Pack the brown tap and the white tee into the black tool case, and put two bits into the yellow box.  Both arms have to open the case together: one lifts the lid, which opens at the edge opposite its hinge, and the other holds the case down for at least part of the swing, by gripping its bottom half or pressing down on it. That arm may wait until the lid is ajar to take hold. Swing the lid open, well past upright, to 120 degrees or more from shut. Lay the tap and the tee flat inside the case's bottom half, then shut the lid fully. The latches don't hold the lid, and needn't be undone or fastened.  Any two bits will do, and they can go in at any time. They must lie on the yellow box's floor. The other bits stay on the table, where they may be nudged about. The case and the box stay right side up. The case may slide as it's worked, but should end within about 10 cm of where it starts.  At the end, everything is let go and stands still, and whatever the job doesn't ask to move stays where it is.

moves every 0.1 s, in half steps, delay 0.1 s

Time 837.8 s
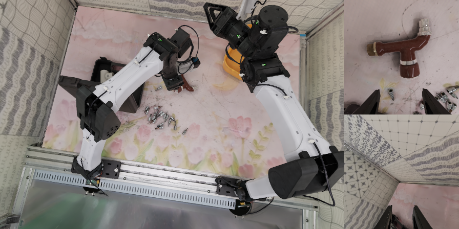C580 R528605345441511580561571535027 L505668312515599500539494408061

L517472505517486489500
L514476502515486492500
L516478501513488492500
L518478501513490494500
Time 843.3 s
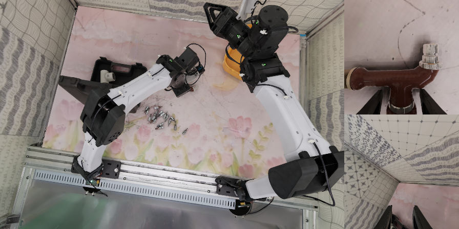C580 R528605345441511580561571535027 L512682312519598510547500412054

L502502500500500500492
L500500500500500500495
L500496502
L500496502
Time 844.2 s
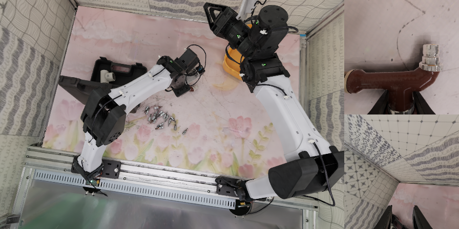C580 R528605345441511580561571535027 L512683311518598510547501412035

L500496502502500500466
L500496502
L500496502
L502496502
L502496502
L502496502
L502496502
L502496500
L502496500
L502496500
L502496500
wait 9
L489490492494502503490
L479480481491504507490
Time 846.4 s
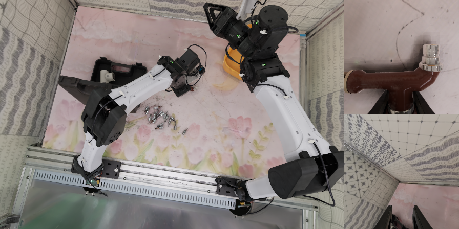C580 R528605345441511580561571535027 L513682311518598511547501412035

L476456475489510506490
L478430473488518504490
L468410489493526497490
L464396506498532490490
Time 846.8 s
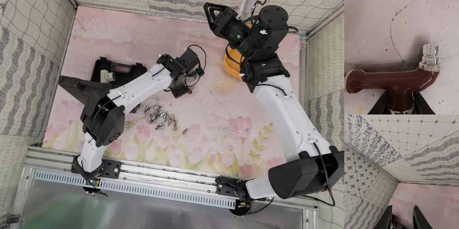C580 R528605345441511580561571535027 L510678308515599506542499409035

L440410515498536490490
L422428518495538493490
L423452510493538495490
L421468498490542498490
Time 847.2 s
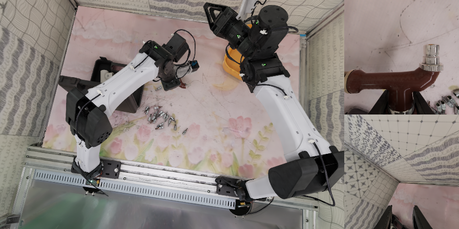C580 R528605345441511580561571535027 L499667313519598504530498404035

L421474488490546498490
L420476482488546498490
L414478479487548496490
L410478480487548494490
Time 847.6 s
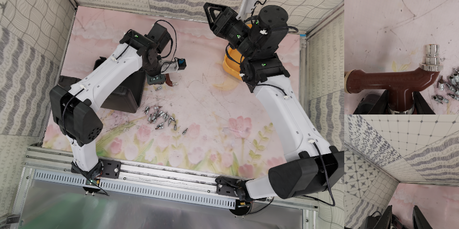C580 R528605345441511580561571535027 L487665315519598499512497401035

L413480475485548494490
L415480473487550492490
L416482470488552490490
L422484466488548488490
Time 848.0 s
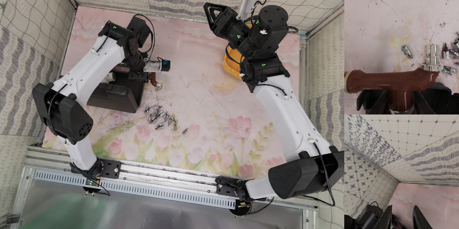C580 R528605345441511580561571535027 L472664316518598493493494400035

L421490474494548489490
L422498482498550488490
L433502484500546488490
L442516503508544489490
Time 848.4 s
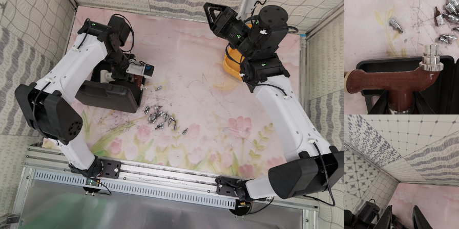C580 R528605345441511580561571535027 L458664315518598489473494404035

L450528518519544491490
L465528522519538493490
L482536517515524494490
L496538513511512494490
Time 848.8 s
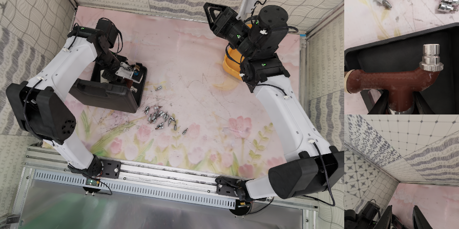C580 R528605345441511580561571535027 L451670318519598494458502409035

L502536502505504493490
L504532497
L503524495497500494490
L503522491495500495490
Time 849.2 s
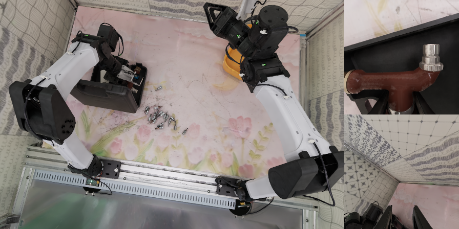C580 R528605345441511580561571535027 L451676319520598497457506410035

L504520487493498495490
L501522480490500498490
L500520474486500498490
L500518472486500498490
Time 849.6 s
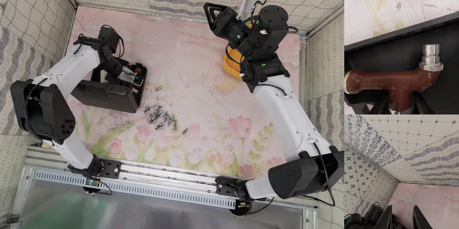C580 R528605345441511580561571535027 L451678319520598498457507410035

L499520468484500499490
L499520466482500499490
L500516472484500499490
L500514474486500498490
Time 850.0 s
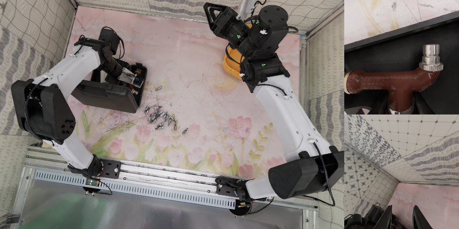C580 R528605345441511580561571535027 L451679318520598496457505410035

L500514474486500498490
L500514474486500498490
L498512476486500498528
L499512478486500498528
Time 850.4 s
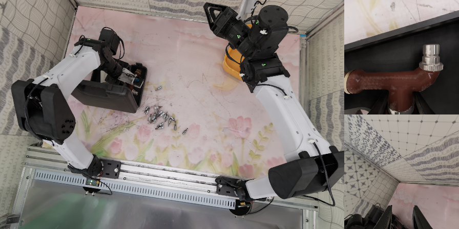C580 R528605345441511580561571535027 L451679317520598496457505410037

L501512478486500498525
L504512487491500497500
L502510490491500497500
L501506492494500499500
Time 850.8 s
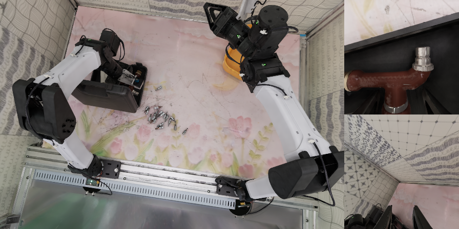C580 R528605345441511580561571535027 L451680315520598492457501409062

L501504494
hold
hold
hold
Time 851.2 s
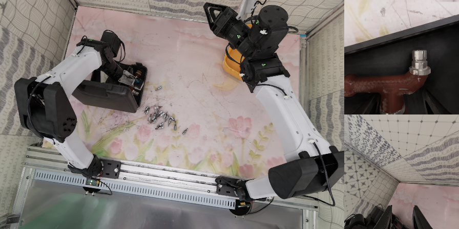C580 R528605345441511580561571535027 L451681314520597489457499409062

hold
R499506494496500499500 L495486493496502501500
R498512486493502497500 L489476481490504502500
R495532466483504493500 L485456484490504502500
R494548446472508490500 L484444488494504501500
R491556427466510487500 L485438496498502498500
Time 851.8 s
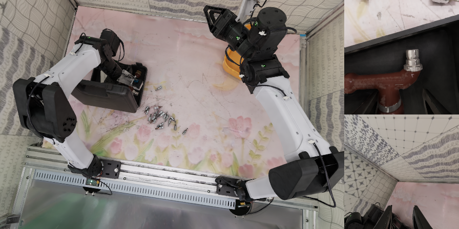C580 R528610343442517580563572529027 L450676313520597486457495410062

R487552419465512485500 L490434500499502496500
R490552425465512485500 L492434503503500493500
R497558430465512485500 L495426523513498492500
R500566433463514485500 L496422539523498490500
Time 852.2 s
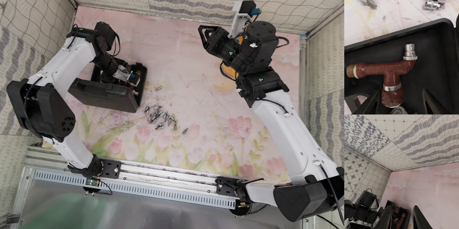C580 R524615331446532578568572517027 L449670314522596485457496410062

R501572431461514486500 L497412557533496489500
R503556443470512488500 L497422549529498491500
R503552441470512488500 L498412541531498489500
R504554437468514489500 L497404535534498487500
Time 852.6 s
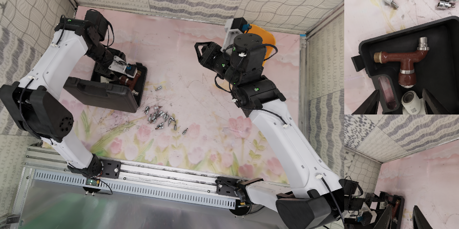C580 R523623323452547574573569503027 L449662322526597496459507409062

R501560427466514487500 L497390535538498484500
R501548441472512490500 L497404531534498487500
R504552437470512490500 L496400525536498486500
R506556432468514489500 L494398515538498484500
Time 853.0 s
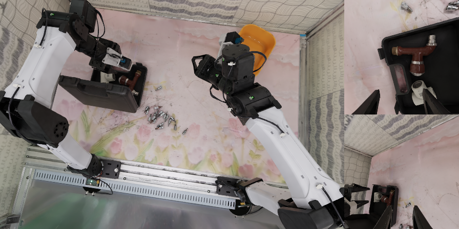C580 R521629315458558569576565492027 L448651326531595508462520410062

R504562424464514487500 L494394513542498483500
R501564417461514486500 L490386502546498481493
R505566414459516484500 L490390489546498481493
R509566416461516484500 L490400485544498481500
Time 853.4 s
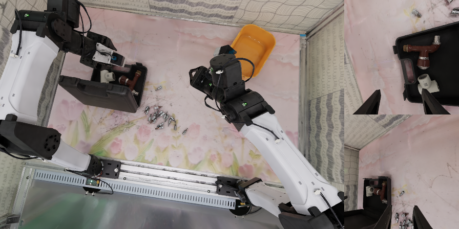C580 R519637305464571561578559479027 L447637324538590523466537413056

R511568413459516482500 L489404479546498481494
R512568411459516482500 L488408474548498480494
R513564415461516482500 L487414472546500483500
R512568411461516482500 L487416466548500482493
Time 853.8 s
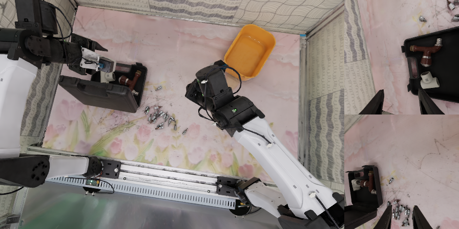C580 R517644294471582549580549466027 L444627317545581538472552420050

R514572409458518480500 L488420461550500482493
R515572413458516478500 L487430457548498484500
R514574411456516476500 L487432453550498484493
R514582409454516475500 L489434453552498482493
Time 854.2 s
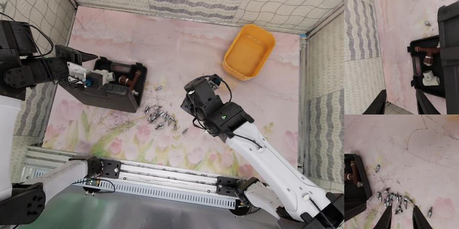C580 R516651284477590537581539455027 L442619308550570551478568430041

R514578411456516476500 L487444453550498482500
R516576408456516476500 L488450449552500482493
R517574404456516475500 L489456443556498481493
R517566414460514476500 L493464453550500484500
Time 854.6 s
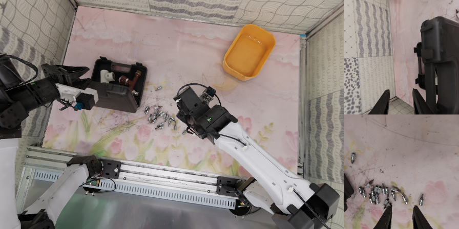C580 R514659274485596522580525446027 L439617298553555565487581442031

R517562416460512478500 L491476453554500485500
R519558416460514478500 L487488455558500485500
R519548426467512481500 L482516464562502484500
R520540436471508482500 L488518478563506490500
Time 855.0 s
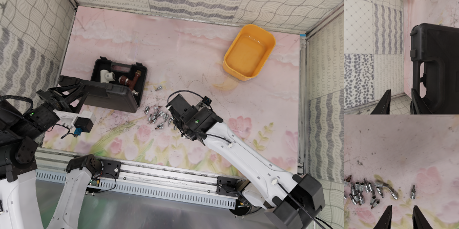C580 R512666266491599510579513440027 L435621288554535577497592461031

R523528450477506485500 L497496492556510495500
R524520462482506487500 L498484500551512502500
R525520464484504486500 L496478503545510505500
R525520466484502486500 L494490503540508508500
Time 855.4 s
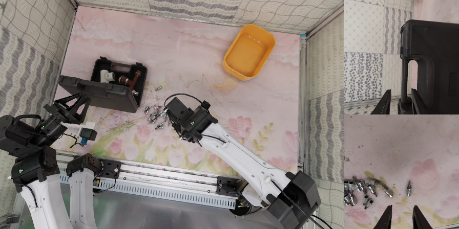C580 R512667264492599507577511438027 L434627287557519580500597477031

R525518466484502486500 L498484500531506507500
R523518468484500486500 L496482501524502508500
R522516470486500488500 L494484501517498507500
R517510479491500491500 L492494503513494506500
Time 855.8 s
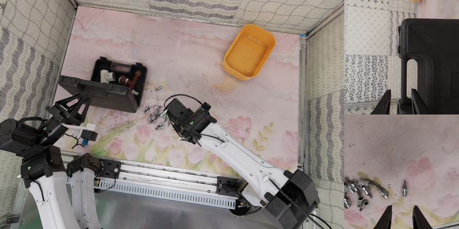C580 R514669261496600503578505437027 L434627288559513579500599484031

R510502488495500495500 L492502503509494505500
R503498495 L490504504509492505500
L488502504507492505500
L489500506509492505500
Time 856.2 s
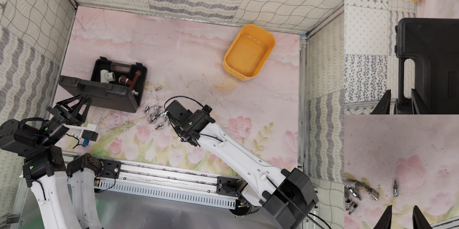C580 R515670259498600500578501437027 L434630287559514579500598483031

R497498505 L489494506509492507500
R499498504 L491494505509492507500
R499498504 L491490505509492507500
R497498505 L491490505509492507500
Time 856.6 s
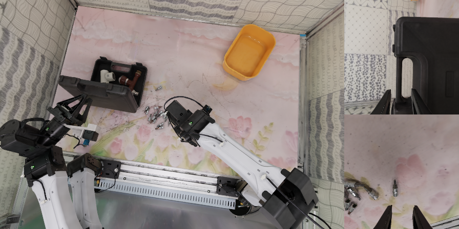C580 R515670259499600500578501437027 L434630287559514580501598482031

R499498504 L491490505509492507500
R499498504 L491492505509494505500
R499498504 L492494503507496503500
R499498504 L494496503
